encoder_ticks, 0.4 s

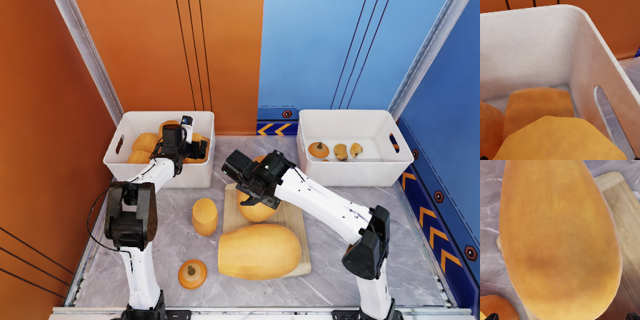R joints 54 117 119 -78 27 79, 322 -2 207, 52 -9 -85, -45 -88 -17, 85. L joints -3 117 85 1 10 5, 580 240 152, 84 -22 -49, -26 -97 0, 93. Camera -129 57 873, 65 1 -76, 0 -100 -1
2658,3374,3406,1162,2360,2945,85,2013,3377,3016,2058,2160,2107,93

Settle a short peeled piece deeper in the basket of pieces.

2583,3295,3312,1143,2331,3042,84,2013,3377,3016,2058,2160,2107,93
